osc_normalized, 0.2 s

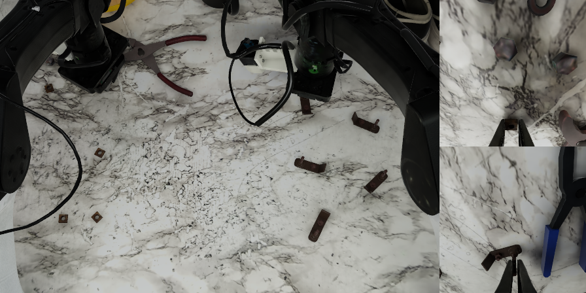R 405 -118 34, 0 0 -100, 97 -25 0, 4. L 427 217 13, -1 -1 -100, 86 -52 0, 14. Camera -1 9 858, 35 2 -94, 1 -100 -1

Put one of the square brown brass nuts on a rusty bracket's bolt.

[-0.003, -0.001, 0.074, -0.001, 0.001, -0.005, 1.00, 0.000, 0.000, 0.000, 0.000, 0.000, 0.000, 1.00]
